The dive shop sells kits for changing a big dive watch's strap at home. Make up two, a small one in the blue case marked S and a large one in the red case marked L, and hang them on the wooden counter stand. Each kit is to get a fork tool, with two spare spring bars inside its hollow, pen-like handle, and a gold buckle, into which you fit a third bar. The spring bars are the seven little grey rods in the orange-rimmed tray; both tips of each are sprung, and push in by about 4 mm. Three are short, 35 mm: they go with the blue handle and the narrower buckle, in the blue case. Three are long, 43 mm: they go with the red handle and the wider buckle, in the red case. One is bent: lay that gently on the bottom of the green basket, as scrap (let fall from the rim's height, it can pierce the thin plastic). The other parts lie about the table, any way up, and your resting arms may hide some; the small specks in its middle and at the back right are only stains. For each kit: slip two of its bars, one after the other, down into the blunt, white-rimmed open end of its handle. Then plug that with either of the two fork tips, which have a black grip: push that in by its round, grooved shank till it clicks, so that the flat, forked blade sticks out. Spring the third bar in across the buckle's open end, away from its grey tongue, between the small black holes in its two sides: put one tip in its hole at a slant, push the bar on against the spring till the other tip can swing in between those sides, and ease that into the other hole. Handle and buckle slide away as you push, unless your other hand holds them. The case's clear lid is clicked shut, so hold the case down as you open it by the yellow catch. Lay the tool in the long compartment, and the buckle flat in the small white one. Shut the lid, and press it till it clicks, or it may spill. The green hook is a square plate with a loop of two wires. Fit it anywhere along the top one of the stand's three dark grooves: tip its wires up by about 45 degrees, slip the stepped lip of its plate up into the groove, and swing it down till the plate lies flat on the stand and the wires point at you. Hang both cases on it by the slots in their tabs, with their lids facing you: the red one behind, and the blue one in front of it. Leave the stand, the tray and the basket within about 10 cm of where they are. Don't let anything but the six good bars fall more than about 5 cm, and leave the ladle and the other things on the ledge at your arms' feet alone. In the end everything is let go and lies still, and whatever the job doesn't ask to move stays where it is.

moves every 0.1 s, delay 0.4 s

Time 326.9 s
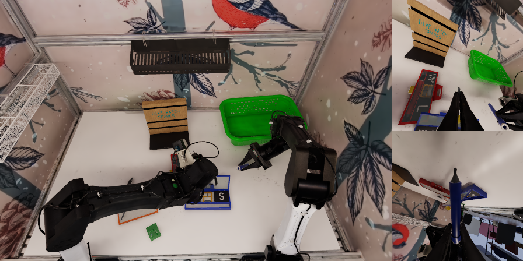C550 R537687357424563486541530414013 L501669363509536593590456508004

R490485512491516514490 L540467509521511500497
R491484513493515513490 L538463507520511498497
R491485512493515513490 L539465507520511497497
R493484509496511511490 L530473505516509497497
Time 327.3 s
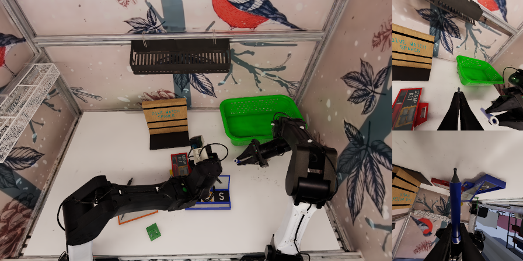C550 R535685362414552495519523405013 L513667367519518597594467488004

R493480511497512511490 L525481503513507497497
R493477512497513512490 L521484503511506496497
R492477512496514512490 L520487503510505495497
R493477512497513512490 L517490502508504494497
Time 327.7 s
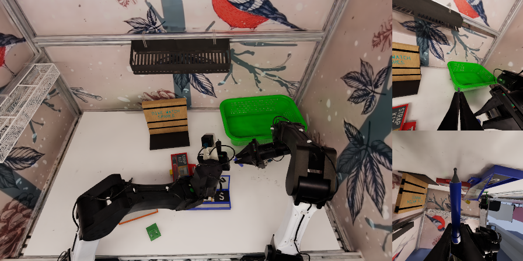C550 R533685364410544501506514401013 L521663369527506596593472476004

R494478512498511511490 L515491502507503494497
R494478511499510511490 L513491501506502493497
R493478511499510511490 L513491501506502493497
R493478510500509511490 L512492500506502493497
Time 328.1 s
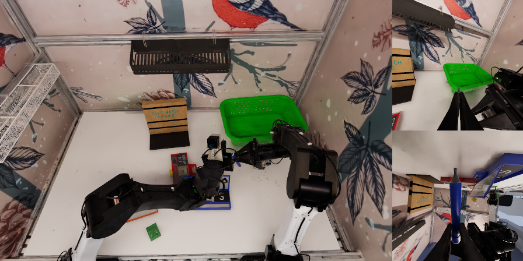C550 R531684367408539510493508401013 L524664370530502595593476472004

R495477509502506509490 L511490500506502494497
R496478508504503507490 L510487500505502494497
R496480505504501505490 L510485499505502493497
R496481501504500504490 L510485499505502493497
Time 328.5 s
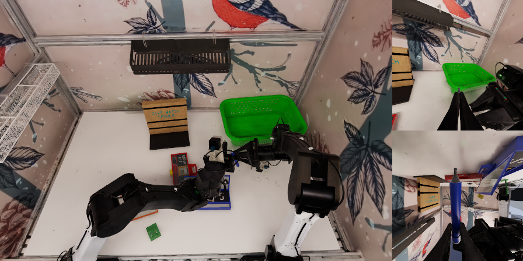C550 R531683369408534518481500402012 L525667370530502595593476471004

R496482500504499504490 L510485499505502493497
R496482499505499504490 L510485499505502493497
R496484499504499504490 L508487499504502494497
R497489499503499503490 L506491498503502496497
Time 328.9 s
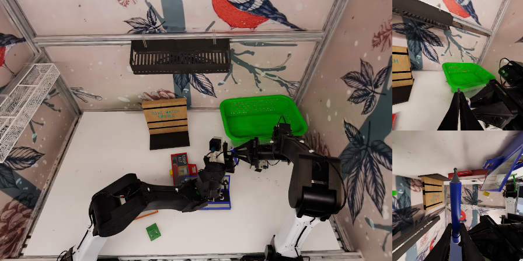C550 R531682371408532521477499403013 L525667370530501595593476471004

R498496499 L503494499502502498497
L502497500
R499502499
R499503499
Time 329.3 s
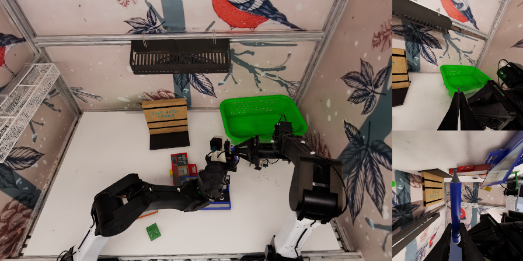C550 R530678371407528522478502403013 L527664370531497595591472469004

R499503499
R499502500
hold
hold
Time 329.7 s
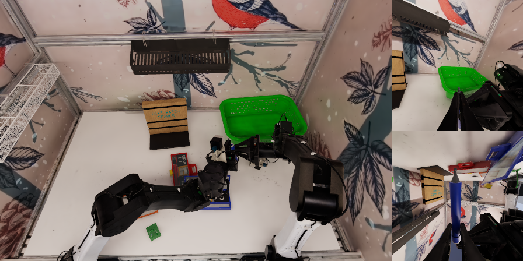C550 R530677371406527522478502403013 L528663370532495595590472468004

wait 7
L502503500501500499497
L504505501
L504506501
L503505500
L501502499502499497497
L501504499
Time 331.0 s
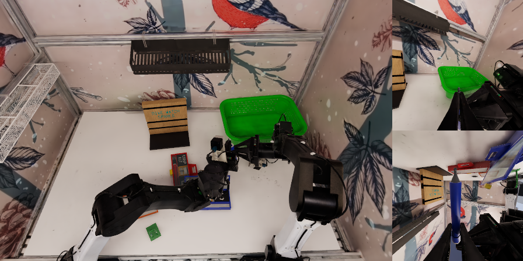C550 R530677371406527522478502402013 L528664370532495595590472468004

L500503499
L500502499
hold
hold
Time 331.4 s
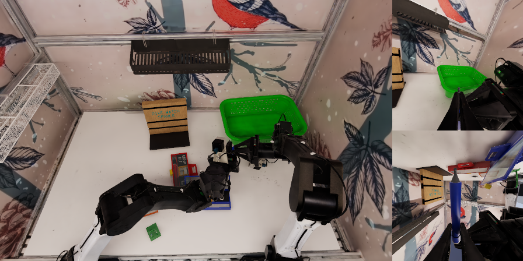C550 R530677371406527521478502402013 L529666371533495594590472467004

hold
hold
hold
hold
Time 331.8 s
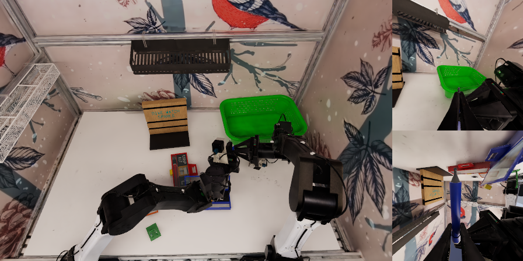C550 R530678371406527522478502402013 L529667371532494594590471467004

hold
hold
hold
L500500499500501500514
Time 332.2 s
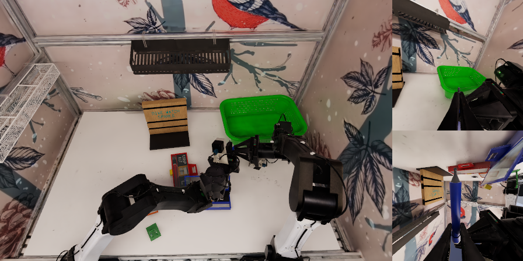C550 R530678371406527522478502402013 L529667371532493595590471468004

L500500499500501500508
L500500499500501500506
hold
hold
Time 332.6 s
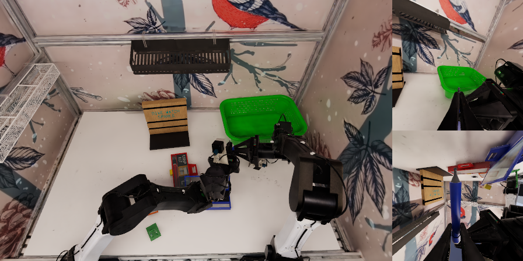C550 R530678371406527521478502402013 L529667371531493595590471468005

hold
hold
hold
L489495490499498500500
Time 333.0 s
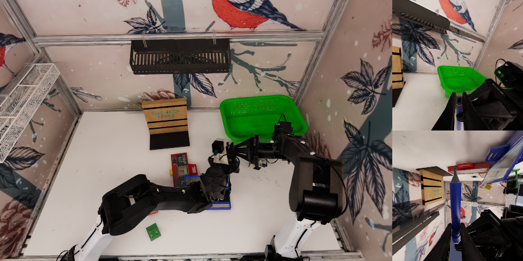C550 R530678371406527521478502402013 L529667371531493595590471468012

L478490481499496499500
L476486479499495499500
L469486480495496500500
L463486482492497500500
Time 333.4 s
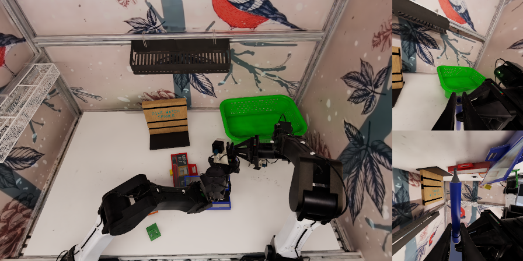C550 R530678371406528521478501402013 L529667370532493595590471467012

L456492481487497503500
L456497480485498504500
L458505478482500506500
L461513479482501507500
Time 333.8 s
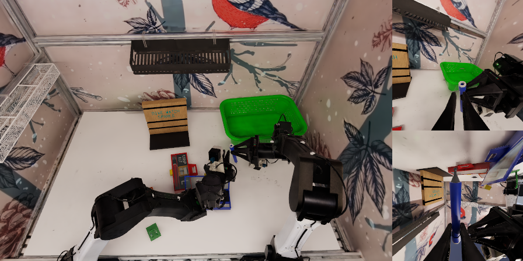C550 R530678371406528522478502402013 L523669362532499595591474469012

L460518480481501508500
L458520480480501509500
L459520482481500509500
L456518482480500509500
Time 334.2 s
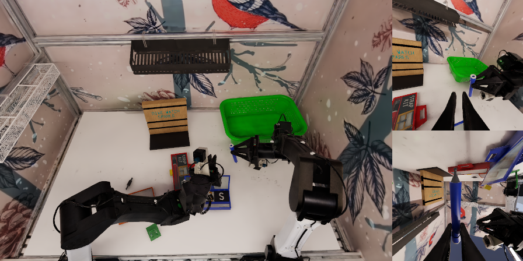C550 R530678371406528521478502402013 L510668356532514594592474472012

L454519481479500510500
L461518485482499509500
L457518487481499510500
L454521486480499511500
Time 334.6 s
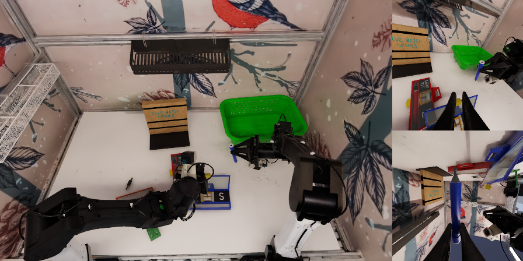C550 R530678371406528521478501402013 L501671349534531589593475472012

L458518488483498510500
L455517486482499510504
L453520485480499511500
L456518487483499510500
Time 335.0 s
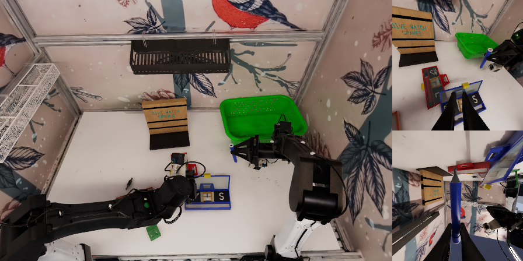C550 R530678371406528521478501402013 L491674344534549581594478474012

L453518485482499511500
L452521483480500512500
L456519485483499511500
L454519484482500511500
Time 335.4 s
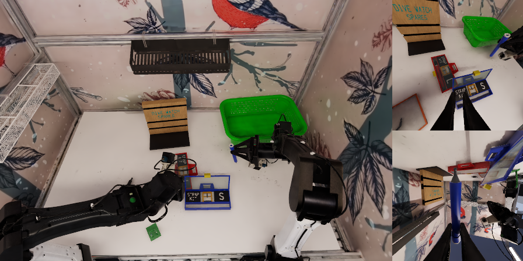C550 R530678371406528521478502402013 L481677341530563572595481476014

L453520482481501512500
L456518484483501511500
L454520481482501512500
L454521479481503512500
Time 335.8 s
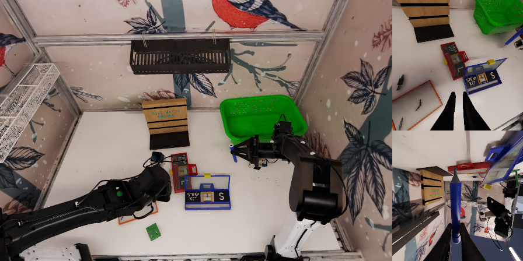C550 R530678371406527521478502402013 L471681338526575560596484479014

L456519481482502512500
L455521479482502512500
L454523477481503512500
L456521478482503511500
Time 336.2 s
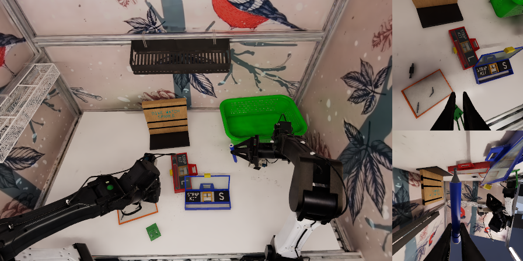C550 R530678371406527521478502402013 L460685336520586547597488481014

L455523476481503511500
L455524474480504511500
L457524475481503511500
L459525474481503511500
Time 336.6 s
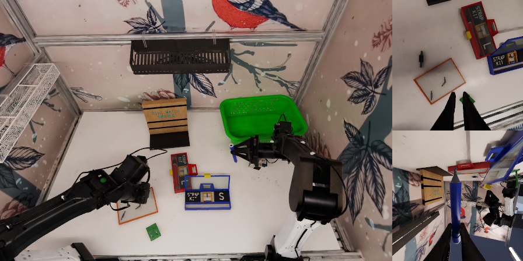C550 R530678371406527521478502402013 L448691333513594533598493482014

L464524475482503511500
L467522476483503510500
L470519478485502509500
L474515479487502508500
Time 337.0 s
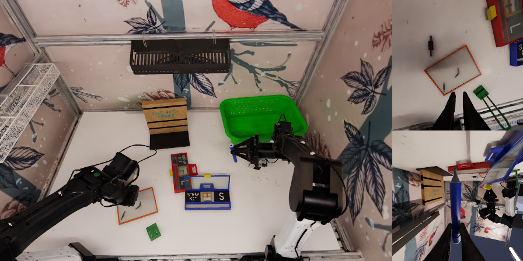C550 R530678371406527521478502402013 L438696330507598519598496481014

L480514481489501506500
L485513483491501505500
L487513484492500504500
L489513487494499504500
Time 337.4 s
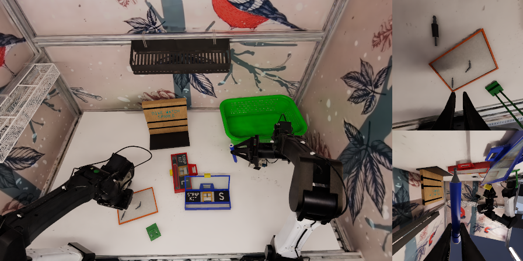C550 R530678371406527521478502402013 L431701327502600509598500479014

L489513489495499504500
L490513489495498504500
L490510490495498504500
L490506490495498504500
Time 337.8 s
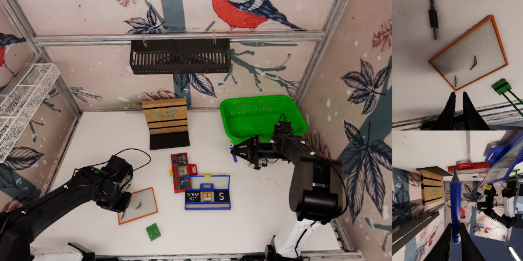C550 R530678371406527521478502402013 L430705325501600506597500477014

L490504490495498504500
L489503489495498504500
L489503489495498504500
L489503489495498504500
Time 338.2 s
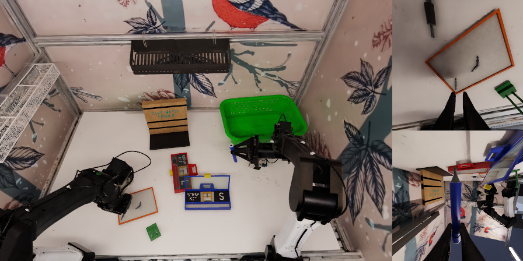C550 R530678371406527521478502402013 L430707325501600506597500477014

L490503489495499504500
L493502490495499503500
L495501494497499502500
L496501497
L498500499
